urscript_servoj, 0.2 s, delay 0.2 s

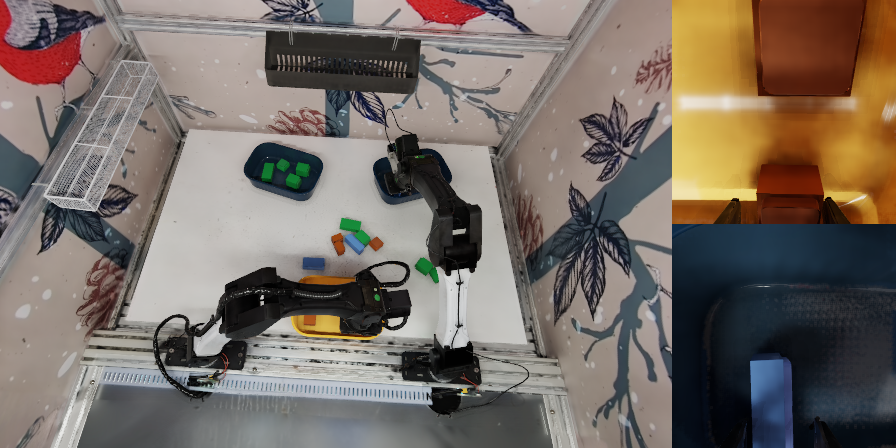R joints 12 132 111 -44 2 -9, 541 -200 52, 41 4 -91, 32 -94 11, 34. L joints -77 122 92 -61 0 -77, 89 -85 29, -1 2 -100, -1 -100 -2, 42. Camera -121 -16 978, 48 1 -88, 6 -100 2
servoj([0.2166, 2.3099, 1.9414, -0.7652, 0.0345, -0.1579]) # right
rq_move(159) # right
servoj([-1.3479, 2.1224, 1.6059, -1.0642, 0.0076, -1.3405]) # left
rq_move(137) # left

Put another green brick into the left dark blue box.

servoj([0.1712, 2.1636, 2.0906, -1.0839, 0.0163, -0.2022]) # right
rq_move(42) # right
servoj([-1.3418, 2.0624, 1.8041, -1.2422, -0.0324, -1.2736]) # left
rq_move(129) # left
